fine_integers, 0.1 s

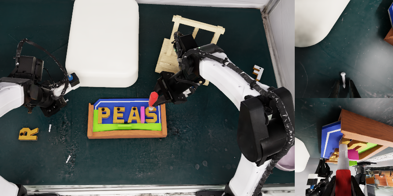R 303 -78 98, -22 63 -75, -94 -34 -1, 23. L 330 227 14, 22 -32 -92, -85 -53 -2, 17. Camera -5 5 860, 38 -7 -92, -3 -100 7
30276,-7779,9828,-21316,14934,8085,2271,32979,22689,1432,25533,-14135,5245,1678

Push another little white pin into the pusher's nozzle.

30158,-7664,9560,-21363,15001,8046,0,32973,22681,1530,25588,-14043,5263,0
